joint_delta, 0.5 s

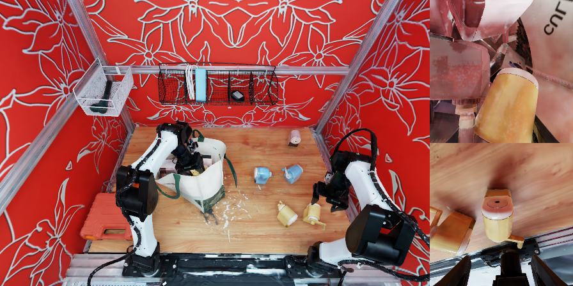R joints -17 83 68 -85 -1 7, 187 -357 137, -17 7 -98, -40 -92 0, 66. L joints -13 109 98 -82 27 -7, 316 139 162, -15 -44 -89, -7 -89 45, 56. Camera -135 67 880, 65 0 -76, 0 -100 0

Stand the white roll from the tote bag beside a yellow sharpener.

R500500500500500500501 L492370570556422494459
